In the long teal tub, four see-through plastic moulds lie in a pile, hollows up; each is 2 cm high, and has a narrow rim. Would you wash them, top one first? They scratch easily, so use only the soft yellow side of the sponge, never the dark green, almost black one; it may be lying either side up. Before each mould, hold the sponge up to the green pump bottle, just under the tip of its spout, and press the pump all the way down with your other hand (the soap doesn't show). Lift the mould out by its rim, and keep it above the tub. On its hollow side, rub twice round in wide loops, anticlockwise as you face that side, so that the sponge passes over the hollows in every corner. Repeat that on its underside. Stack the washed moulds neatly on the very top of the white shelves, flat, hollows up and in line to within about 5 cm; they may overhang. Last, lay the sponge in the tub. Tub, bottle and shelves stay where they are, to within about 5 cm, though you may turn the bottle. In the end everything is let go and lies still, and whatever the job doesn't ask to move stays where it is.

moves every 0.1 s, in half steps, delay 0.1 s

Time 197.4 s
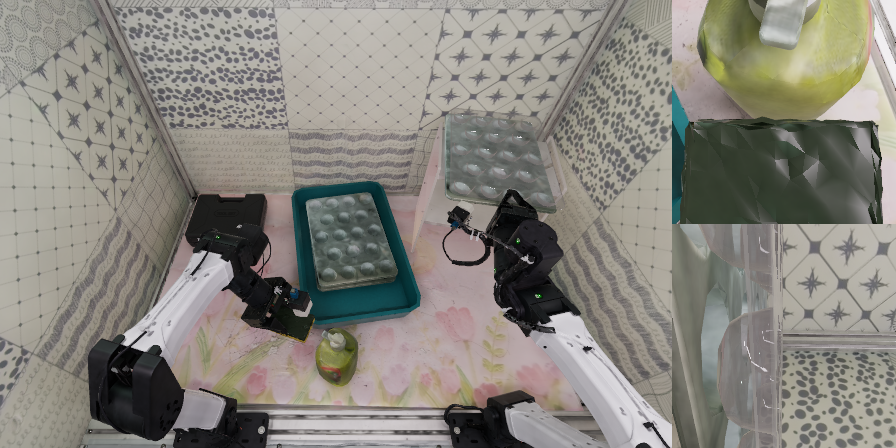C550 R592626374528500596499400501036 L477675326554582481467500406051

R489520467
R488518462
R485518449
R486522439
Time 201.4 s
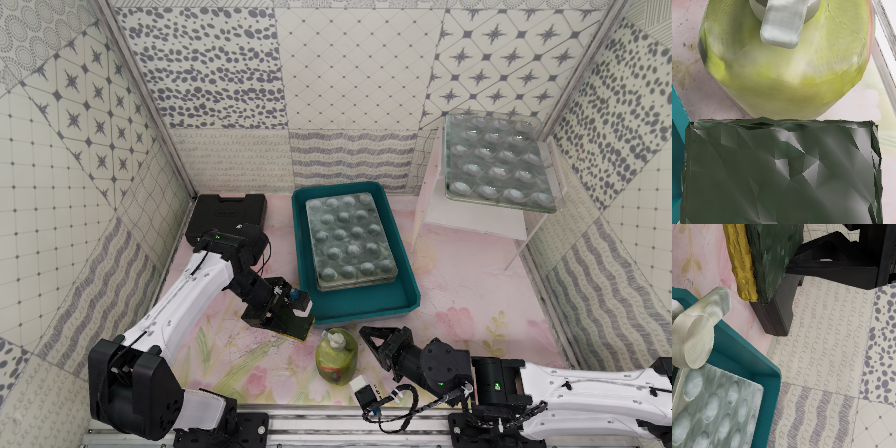C550 R515661316426531561475405518003 L477675326554582481467500406051

R487514485498492500500
R493510488
R494508490
R496508491
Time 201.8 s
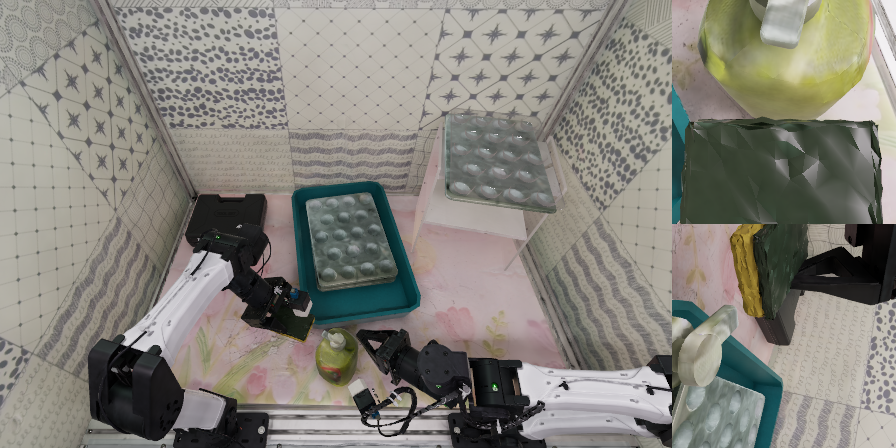C550 R514662314425531559474405518003 L477675326554582481467500406051

R496508491
R496508493
R497506495
R499502498
hold
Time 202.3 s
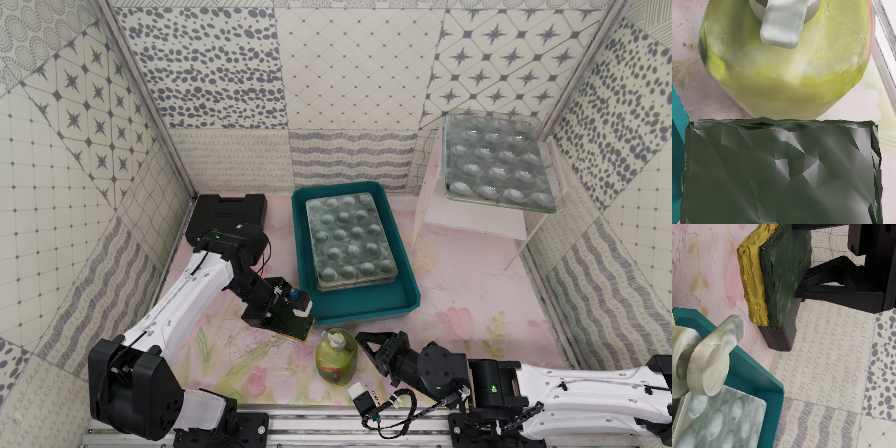C550 R513663313424531557474405517003 L477675326554582481467500406051

hold
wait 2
R489502504 L504510499
R480502508 L511520498
R466502513 L517534496
